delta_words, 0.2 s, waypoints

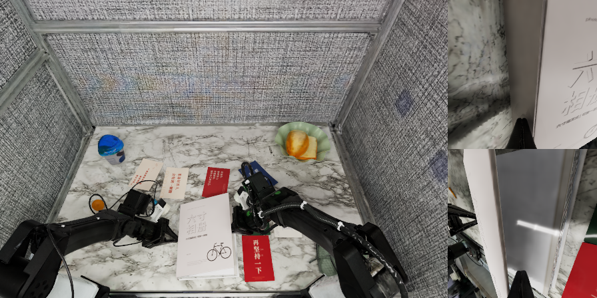R 22 793 326, -59 80 -3, 80 60 2, 0. L -165 853 321, 70 71 2, 71 -70 4, 0. Camera 888, 0 77 64, 100 0 0

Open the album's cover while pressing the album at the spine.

R left 9 up 26 near 1 tipleft 2
